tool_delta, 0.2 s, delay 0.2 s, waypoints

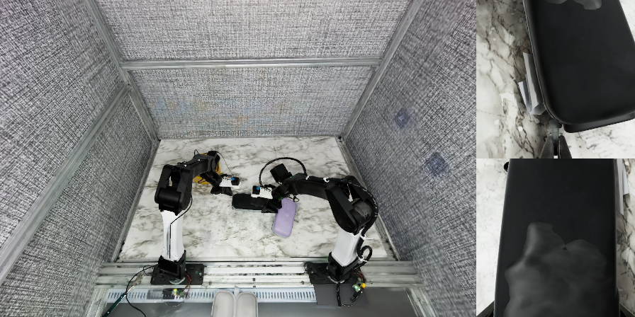R 101 861 435, -55 83 1, 4 2 100, 81. L -59 857 487, 58 79 -19, -28 -2 -96, 4. Camera 885, -2 77 64, 100 2 0

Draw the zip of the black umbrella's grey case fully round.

R510500499501502496489 L492500497500492501497
